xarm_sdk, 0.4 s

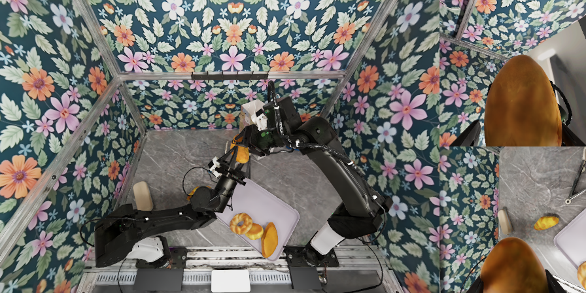R 281 -7 407, 34 67 -65, 3 -70 -71, 50. L 243 -7 400, 77 -46 43, -6 62 78, 73. Camera -115 62 881, 63 0 -77, -1 -100 -1
right.set_servo_cartesian([281.1, -7.4, 407.0, -132.7, -15.2, -13.4])
right.set_gripper_position(455)
left.set_servo_cartesian([243.2, -7.5, 400.4, 61.1, 26.8, 45.2])
left.set_gripper_position(662)

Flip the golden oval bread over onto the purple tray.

right.set_gripper_position(419)
left.set_servo_cartesian([244.1, -8.7, 401.1, 61.1, 26.7, 45.2])
left.set_gripper_position(572)
